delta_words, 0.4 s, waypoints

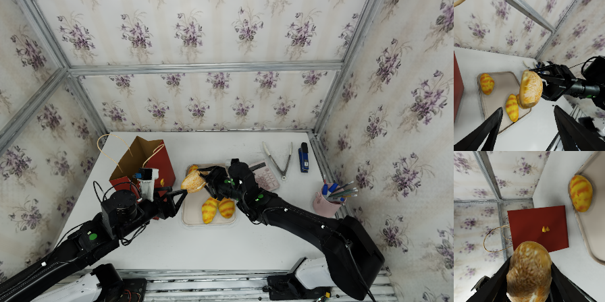R -88 627 430, -80 27 54, 21 96 -17, 51. L -160 601 358, 62 28 73, 75 -48 -46, 74. Camera 862, 0 75 66, 100 0 0

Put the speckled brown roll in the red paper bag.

R right 1 up 10 away 1 tipaway 2 tipleft 1 close 11 L right 1 up 6 tipaway 1 tipright 1
